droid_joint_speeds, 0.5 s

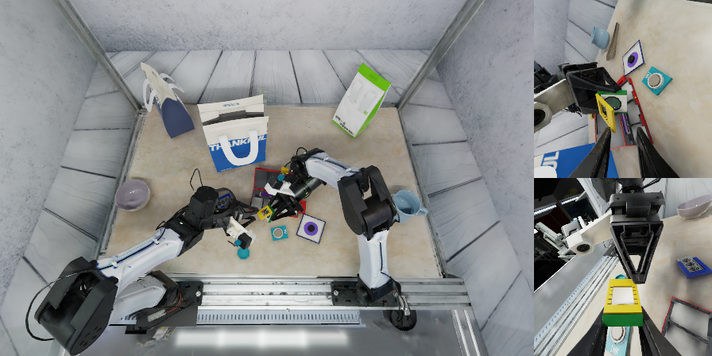R joints 27 127 85 -79 -70 -97, 229 -14 100, -57 77 -30, 80 44 -40, 36. L joints -33 76 27 11 35 87, 224 45 104, 23 -84 -50, -54 31 -78, 31. Camera 0 0 850, 43 0 -90, 0 -100 0

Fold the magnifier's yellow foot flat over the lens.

[0.00, 0.00, 0.00, 0.00, 0.00, 0.00, 1.00, -0.11, 0.26, -0.01, 0.30, -0.09, -0.08, 0.67]
